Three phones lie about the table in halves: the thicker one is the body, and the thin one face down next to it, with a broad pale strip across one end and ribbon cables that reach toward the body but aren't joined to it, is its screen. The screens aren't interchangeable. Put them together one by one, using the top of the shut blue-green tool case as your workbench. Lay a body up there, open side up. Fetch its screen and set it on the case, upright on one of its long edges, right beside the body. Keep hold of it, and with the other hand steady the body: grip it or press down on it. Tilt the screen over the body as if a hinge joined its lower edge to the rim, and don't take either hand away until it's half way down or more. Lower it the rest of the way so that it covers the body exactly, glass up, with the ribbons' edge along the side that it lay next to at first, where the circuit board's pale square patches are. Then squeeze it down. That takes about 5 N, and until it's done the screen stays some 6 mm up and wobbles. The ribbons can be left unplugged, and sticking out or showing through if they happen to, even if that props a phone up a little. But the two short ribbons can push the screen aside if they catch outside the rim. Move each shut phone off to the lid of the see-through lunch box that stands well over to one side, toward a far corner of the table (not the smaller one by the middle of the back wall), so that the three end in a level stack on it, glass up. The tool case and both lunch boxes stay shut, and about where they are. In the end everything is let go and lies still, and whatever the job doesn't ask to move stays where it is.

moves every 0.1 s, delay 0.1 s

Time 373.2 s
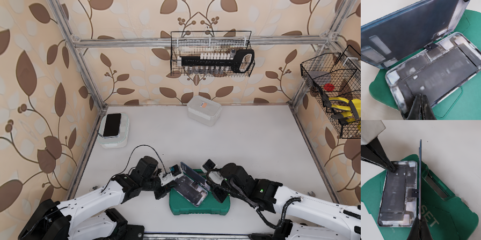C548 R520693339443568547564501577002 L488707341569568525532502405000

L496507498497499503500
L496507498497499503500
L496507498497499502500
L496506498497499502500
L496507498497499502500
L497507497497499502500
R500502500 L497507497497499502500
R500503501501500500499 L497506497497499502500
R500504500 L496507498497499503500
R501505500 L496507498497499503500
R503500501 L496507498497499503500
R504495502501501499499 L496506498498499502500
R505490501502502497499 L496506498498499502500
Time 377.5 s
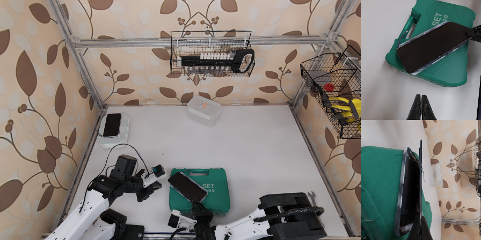C548 R508701324482526595525408530002 L473699336567570525534501406000

R504493503505501496499 L503490503503502497500
R503493503504501496499 L503490503503501497500
R503494503504501497499 L503490503502501498500
R502495502503501498499 L503492502
R501495502 L502495501
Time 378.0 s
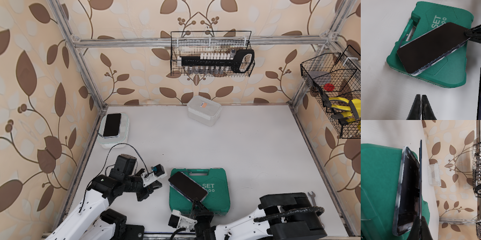C548 R509700325483524596522407528002 L474697337568568525533502405000

R500496501
R499498500
R498498500
hold
hold
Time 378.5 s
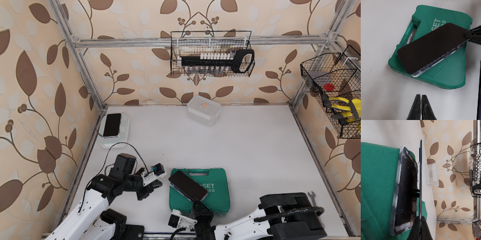C548 R509699325484523596521406526002 L474696337569568526532503405000

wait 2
R500500500503500499499 L501505504497496506500
R500501500506500498499 L502510507495492513500
R501505500510500495499 L509510508493492520500
R502510500512500492499 L513508510494491525500
R503513500511500491499 L516505510495491526500
R505514499509499490499 L515506509495491527500
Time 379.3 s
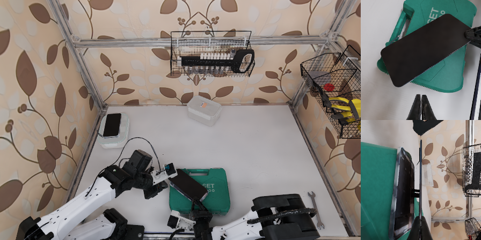C548 R508700326485514598518403517002 L481698336556581517530499405000

R504511498505499493499 L513506507494492528500
R504509498501499495499 L513504506494493528500
R503503498499499499514 L512504504494494528500
R502499498499498501508 L510505502494494529500
R501497493498496502505 L510502502494495528500
